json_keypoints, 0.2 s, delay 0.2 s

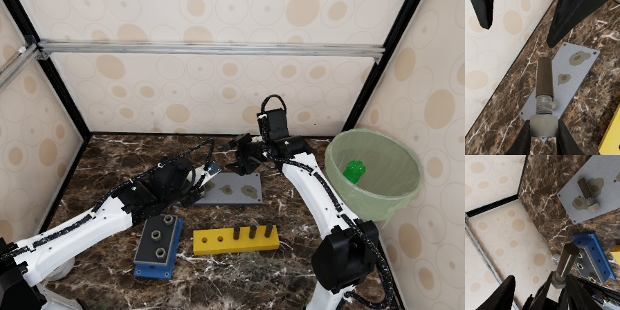R 409 -57 279, 34 74 -58, -51 -38 -77, 55. L 353 20 237, 70 -38 -61, -70 -53 -47, 26. Camera -99 -63 881, 65 -2 -76, 1 -100 3
{"right": {"points": [368.7, -145.6, 348.6, 428.2, -42.6, 307.6, 389.8, -71.2, 249.4]}, "left": {"points": [268.7, 65.2, 309.7, 336.5, 7.9, 225.8, 368.6, 32.4, 247.5]}}

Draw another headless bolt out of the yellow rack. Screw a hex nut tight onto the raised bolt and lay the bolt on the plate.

{"right": {"points": [355.5, -196.9, 352.1, 400.3, -96.8, 290.7, 368.1, -141.9, 239.8]}, "left": {"points": [287.9, 38.3, 313.6, 370.5, -18.0, 244.9, 391.0, 8.2, 257.1]}}
